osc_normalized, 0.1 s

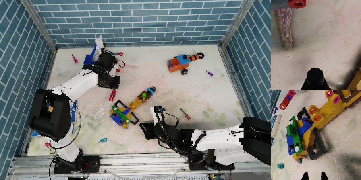R 162 -3 64, 55 63 -55, 26 -75 -60, 18. L 377 140 92, 34 -21 -92, -24 -96 13, 16. Camera -100 31 833, 51 0 -86, -2 -100 -1

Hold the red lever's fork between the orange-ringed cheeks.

[0.000, 0.000, 0.000, 0.004, 0.001, -0.002, 0.63, -0.035, -0.050, 0.006, -0.007, -0.004, -0.063, 0.98]
